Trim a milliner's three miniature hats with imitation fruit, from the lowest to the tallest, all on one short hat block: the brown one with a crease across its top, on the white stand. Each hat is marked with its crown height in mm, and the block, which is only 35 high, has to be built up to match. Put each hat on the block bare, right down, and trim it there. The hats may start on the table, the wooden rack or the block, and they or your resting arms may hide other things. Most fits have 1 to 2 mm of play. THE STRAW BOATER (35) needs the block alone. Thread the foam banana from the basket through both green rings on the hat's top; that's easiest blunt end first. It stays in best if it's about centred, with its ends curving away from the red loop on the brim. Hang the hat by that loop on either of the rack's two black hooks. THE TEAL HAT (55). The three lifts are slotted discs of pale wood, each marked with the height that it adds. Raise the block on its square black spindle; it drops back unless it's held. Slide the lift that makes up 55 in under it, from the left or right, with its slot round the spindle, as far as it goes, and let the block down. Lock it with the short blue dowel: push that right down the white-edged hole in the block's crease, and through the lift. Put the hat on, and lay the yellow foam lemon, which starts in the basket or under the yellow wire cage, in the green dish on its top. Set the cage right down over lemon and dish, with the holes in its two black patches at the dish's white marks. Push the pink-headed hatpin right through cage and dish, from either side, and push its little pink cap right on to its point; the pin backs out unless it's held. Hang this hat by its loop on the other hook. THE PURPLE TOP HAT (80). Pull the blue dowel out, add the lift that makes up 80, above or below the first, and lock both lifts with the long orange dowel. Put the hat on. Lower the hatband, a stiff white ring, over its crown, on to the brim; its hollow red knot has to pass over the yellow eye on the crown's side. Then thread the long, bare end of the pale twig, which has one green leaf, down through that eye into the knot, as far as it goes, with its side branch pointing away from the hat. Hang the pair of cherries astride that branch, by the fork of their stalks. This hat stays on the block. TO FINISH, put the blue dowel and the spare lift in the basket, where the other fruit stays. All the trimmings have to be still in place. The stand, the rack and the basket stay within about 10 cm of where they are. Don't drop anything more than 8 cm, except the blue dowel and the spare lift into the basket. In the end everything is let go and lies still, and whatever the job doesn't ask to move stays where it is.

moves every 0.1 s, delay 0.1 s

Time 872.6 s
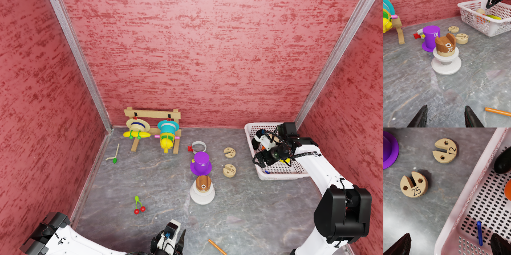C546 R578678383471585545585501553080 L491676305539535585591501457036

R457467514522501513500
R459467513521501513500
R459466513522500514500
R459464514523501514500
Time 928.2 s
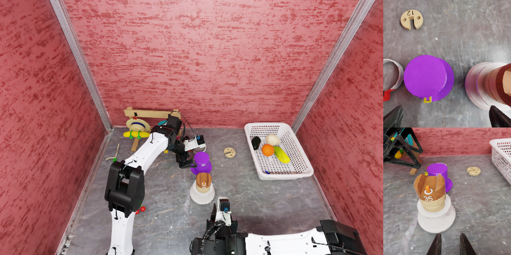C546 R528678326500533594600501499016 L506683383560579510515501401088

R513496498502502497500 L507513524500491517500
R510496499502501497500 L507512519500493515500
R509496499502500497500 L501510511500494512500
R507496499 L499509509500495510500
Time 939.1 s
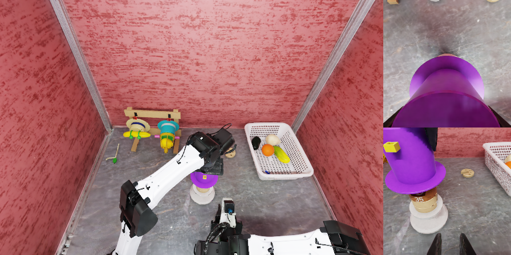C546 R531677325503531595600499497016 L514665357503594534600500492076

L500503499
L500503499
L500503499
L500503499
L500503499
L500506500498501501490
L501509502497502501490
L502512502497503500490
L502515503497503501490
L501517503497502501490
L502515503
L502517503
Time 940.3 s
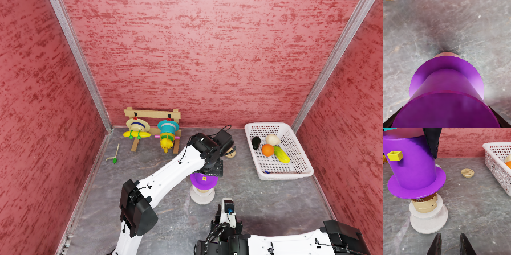C546 R531677325503531595600499497016 L515668357502595532600501490076

L501517503
L501519503
L500522500
L500521500
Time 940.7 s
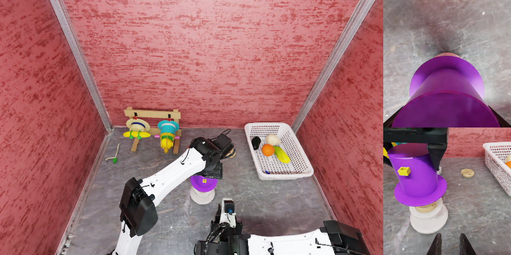C546 R531677325503531595600499497016 L515675358501595531600502490076

L500519500
L500507500501501497490
L500504500501501497490
L500502500502501497490
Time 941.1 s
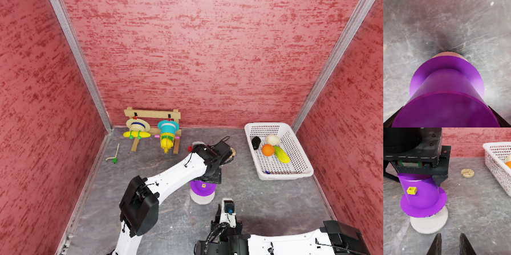C546 R531677325503531595600499497016 L515684358500596529599503490076

L500503500502501497490
L500500500501501497490
L500498500501501497490
L500498500501501497490
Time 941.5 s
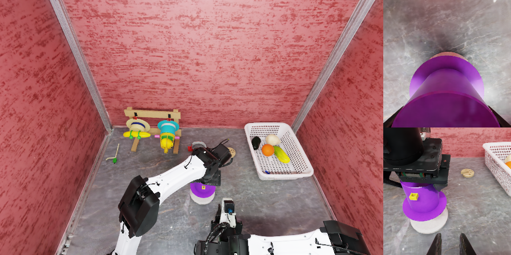C546 R531677325503531595600499497016 L515688358500596530599503490076

L500500500
L500500500
L500500500
L500501500
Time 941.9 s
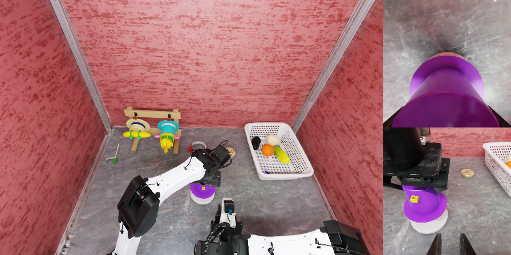C546 R531677325503531595600499497016 L515689358502595530600501490076

hold
hold
hold
hold
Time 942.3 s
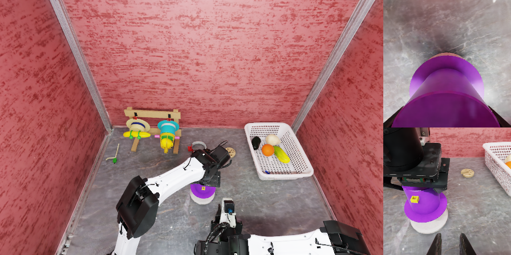C546 R531677325503531595600499497016 L515689358502595531600501490076

L500500500500501499516
L500500500499501500516
L500499500500501500512
L500498501
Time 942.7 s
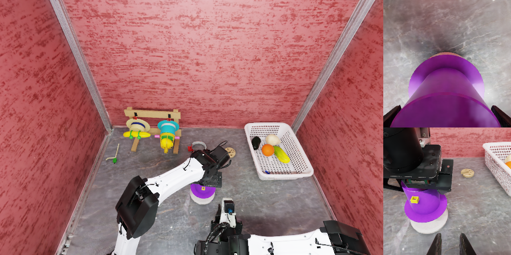C546 R531677325503531595600499497016 L515690358503595530599500489090

L500498501
L500498501
L500498501
L500498501
L500498501
L500498501
L500498501
L500498501
L500498501
L500498501
hold
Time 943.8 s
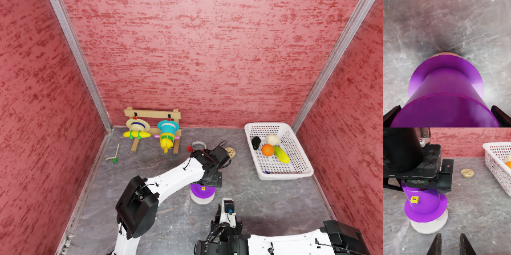C546 R531677325503531595600499497016 L515690358503595531599500489090

hold
hold
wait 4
L499486495
L499474490
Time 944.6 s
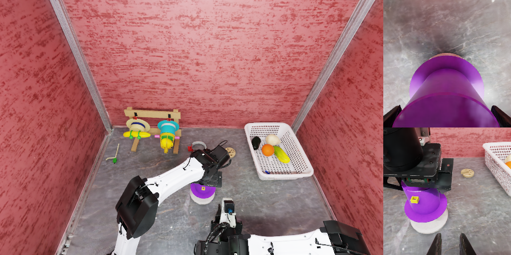C546 R531677325503531595600499497016 L515689358503595531599501489090

L497462486
L495457482
L487464476502501499500
L481474472503503498500
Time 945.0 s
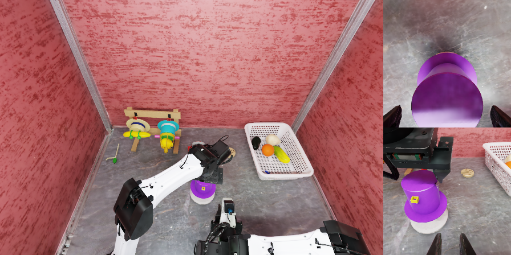C546 R531677325503531595600499497016 L514679356504595532599500488090

L471484469505504498500
L468489469506506497500
L472492472508508497500
R499498510499497500540 L475491475510509495500
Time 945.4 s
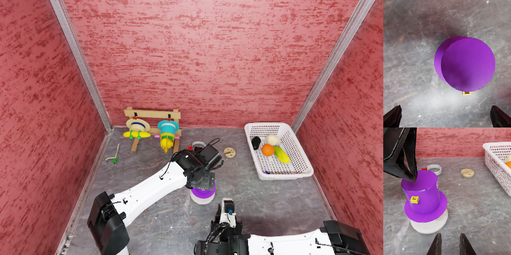C546 R531677325503531595600499497016 L504672346507593536599498485090

R499496520499494500540 L476491476511509495500
R498493527499492501540 L475491476511509495500
R494489522499493503535 L486493485508508496500
R487486527500489503527 L490496488507507497500
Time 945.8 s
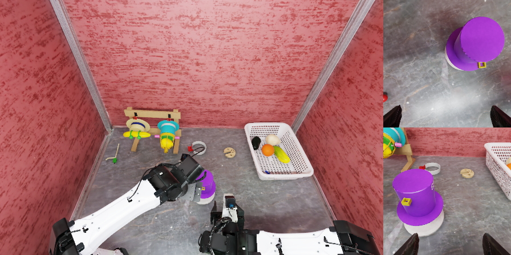C546 R534678330501533594600496501072 L493667338515588545597495478090

R487487534499486502510 L493499490506506498500
R490486544499484503500 L488502486505506499500
R486482535500485504500 L491500489505506498500
R481480533501482505500 L497501494503504499500
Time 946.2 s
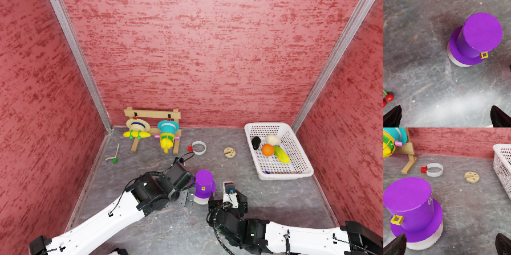C546 R535677341495536593600494508089 L489665334519585549596494473090

R482480535501480504500 L503505499501503500500
R485479541501480504500 L505508501
R486480533502483505500 L505508501
R481477532502481505500 L505508501
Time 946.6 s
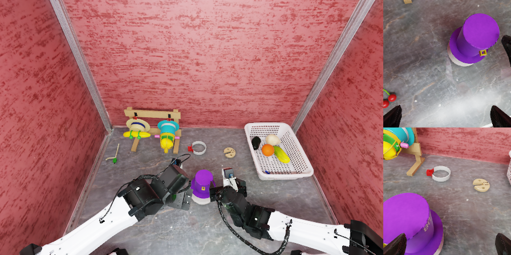C546 R535676353484540590598494520089 L487664333521584551596494471090

R479475537502480505500 L505507500
R481472544502479506500 L504505500
R483473535503482506500 L503502500
R481475533504481506500
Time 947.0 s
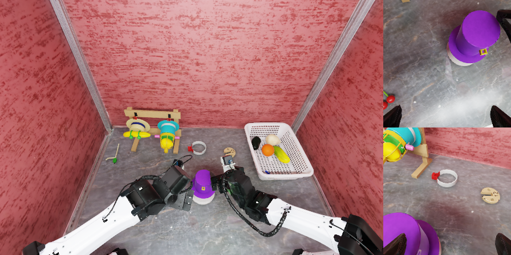C546 R534675365473544586595496532089 L488665333521584550595494470090

R481476535504480505500
R481476543504480505500
R486476535505484505500
R484481533505484505500
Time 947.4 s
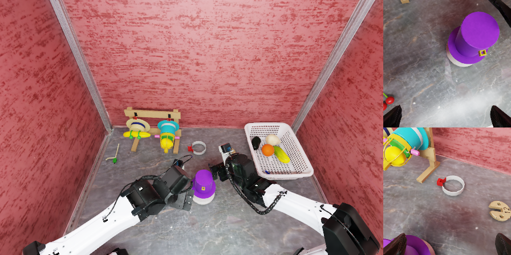C546 R532674377462546580590498544089 L489665333521584551595494470090

R483488534504484504500
R483492542504484504500
R488490534505487504500
R487494529505489504500
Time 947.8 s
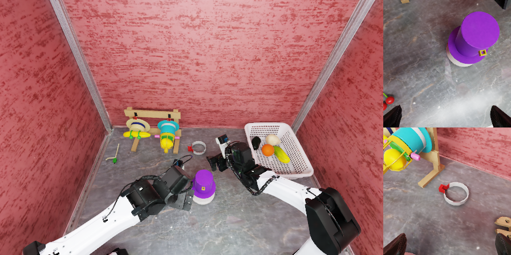C546 R530677388453548574585500553089 L489665333521584551595494470090

R485498529506490504500
R484504536507491504500
R489501530507493504500
R489502528507495505500
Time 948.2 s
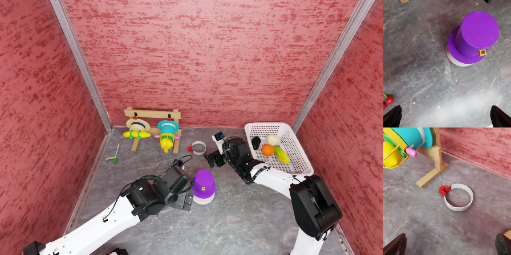C546 R527684395448550570581501559089 L489665333521584550595494470090

R487501529509496506500
R485505534510497506500
R489503528509497505500
R491504529508498505500
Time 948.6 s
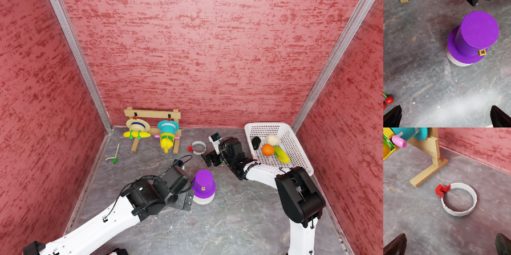C546 R524693402447550568579501561089 L489665333521584550595494470090

R490500530509498505500
R489499532510498505500
R491502528509498505500
R494497521508498505500
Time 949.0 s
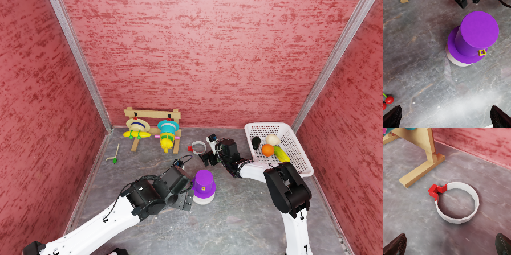C546 R522701408447549569579501561089 L489665333521584550595494470090

R495492520508498505500
R495489520508498505500
R494488520508498505500
R495491517507498504500
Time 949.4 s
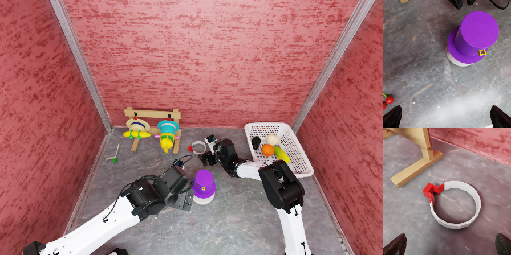C546 R521705411446549569579501561089 L489665333521584550595494470090

R496492515507498504500
R496491515507498504500
R496491516507498504500
R496490516507498504500
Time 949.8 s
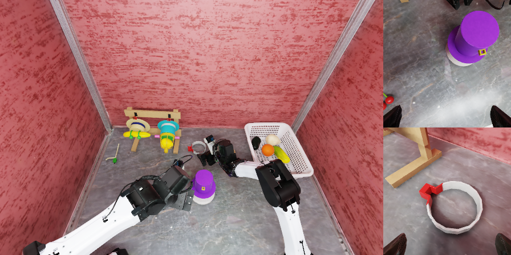C546 R520708413446548569579501561089 L489666333521584550595494470090

R497488514507498504500
R498486512507498504500
R498485510507498504500
R498484510507498504500
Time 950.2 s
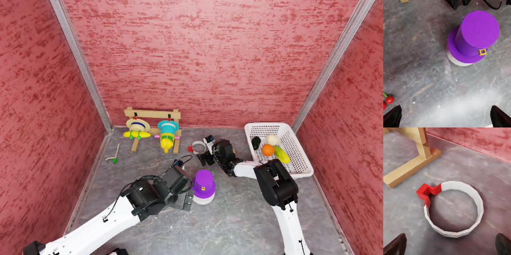C546 R520709414446548569579501561089 L489666333521584550595494470091

R498484510506498504500
R499485510506498504500
R499487509505498503500
R499491506504499502500
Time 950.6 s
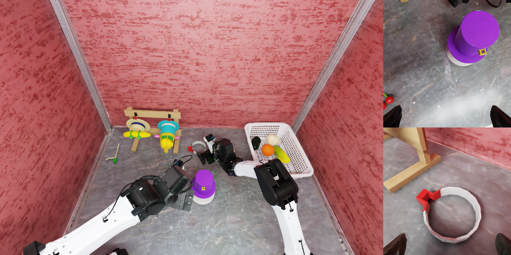C546 R520707416445545570579500562089 L489666333521584550595494470091

R498496502
R498499500
hold
R499501499
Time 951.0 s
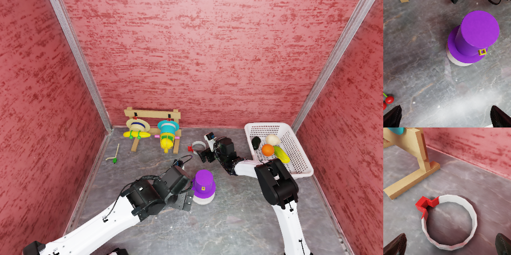C546 R520705417443542571578500562089 L489666333521584550595494470091

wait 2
R496510503
R494519507
R495518506
R495519507
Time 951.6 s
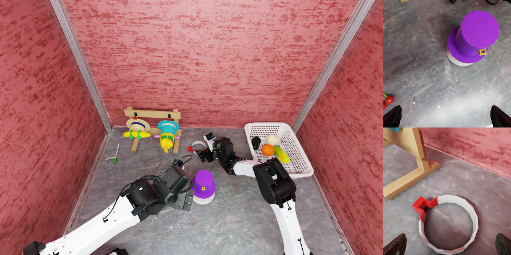C546 R519708419443542571578500562089 L489666333521584550595494470091

R493512508
R492506510
R492506508
R492505506
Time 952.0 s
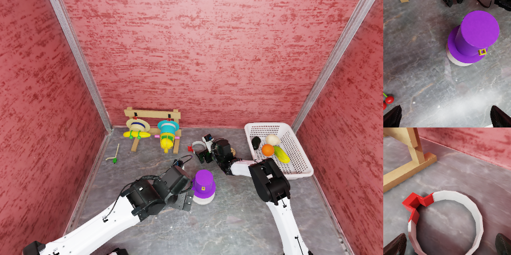C546 R518713421443543571578500563089 L489666333521584550595494470091

R491505506
R493504503
R493505502
R493507502
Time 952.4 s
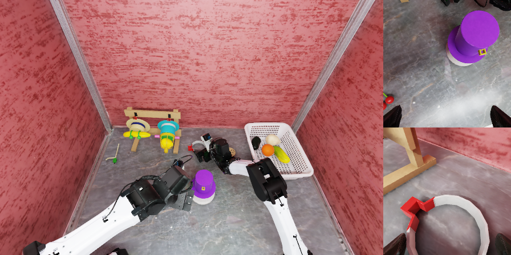C546 R516714424443541571578500563089 L489666333521584550595494470091

R493507504
R493508503497501499500
R496508500497502499500
R497507498497502499500
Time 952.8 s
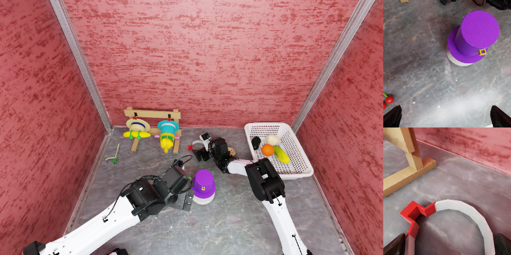C546 R514714426442540571578499563089 L489666333521584550595494470091

R498507497497502499500
R498507497497501499500
R499507497497501499500
R499506497497501499500
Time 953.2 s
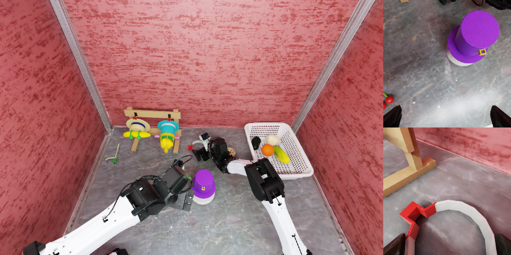C546 R514715426443541571578499563089 L489666333521584550595494470091

R499505498
R499503498
hold
hold
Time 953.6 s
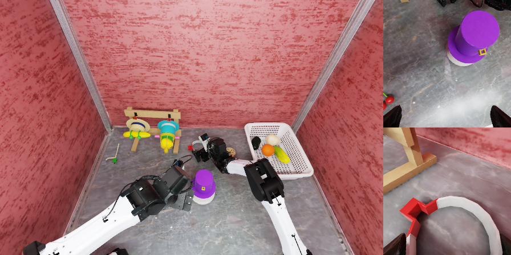C546 R513716425444543571578500563089 L489666333521584550595494470091

hold
hold
hold
R500499500501500500487
R500499500501500500487
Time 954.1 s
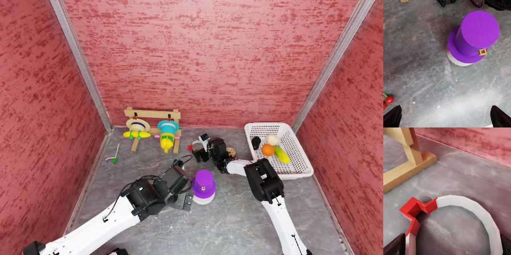C546 R514716425444543571578500562085 L489666333521584550595494470091

R500499500501500500492
R500499500500500500492
R500499500500500500492
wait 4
R500499500500500500514
R500499500500500500506
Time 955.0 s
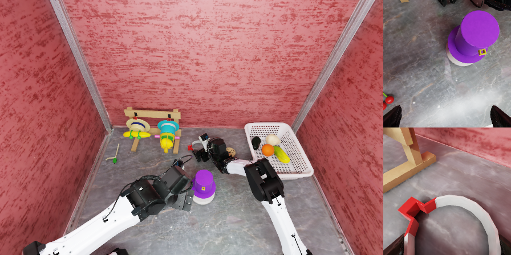C546 R514716425444543571578500562085 L489666333521584550595494470091

R500499500500500500505
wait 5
R499500501
R498499503
R497499504
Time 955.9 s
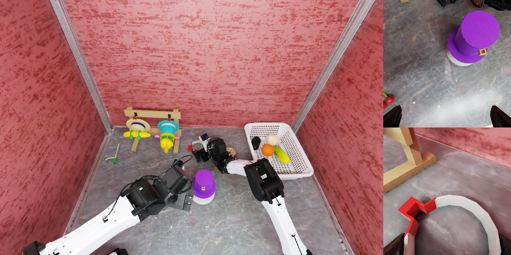C546 R514716425444543571578500562089 L489666333521584550595494470091

R496499505
R497503503
R498507501
R499511499
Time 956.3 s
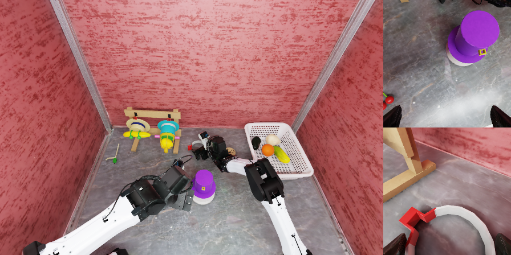C546 R513713427444542571578500562089 L489666333521584550595494470091

R499510499
R499508500
R499507500
R499507500
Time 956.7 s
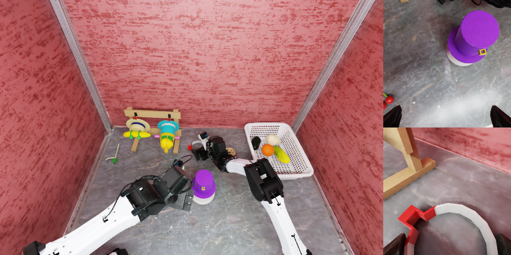C546 R513715427444542571578500562089 L489666333521584550595494470091

R500505499
hold
hold
R500499500501500501486
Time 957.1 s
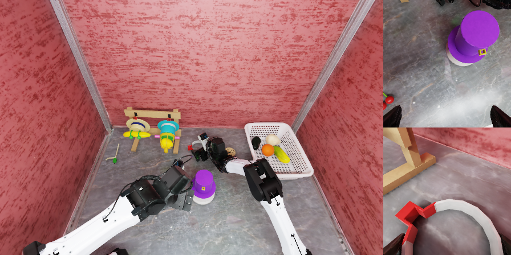C546 R513716426444543571578500562089 L489666333521584550595494470091

R500499500501500501486
R500499500501500501491
R500499500501500501491
R500499500501500500491
hold
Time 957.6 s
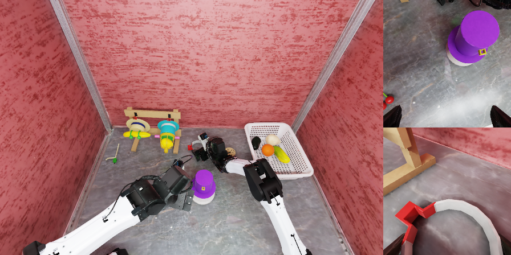C546 R513716426444543571578500562086 L489666333521584550595494470091

hold
hold
hold
hold
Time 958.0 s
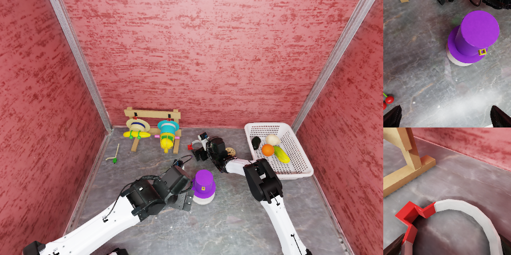C546 R512716427444542571578500562086 L489666333521584550595494470091

hold
hold
hold
hold
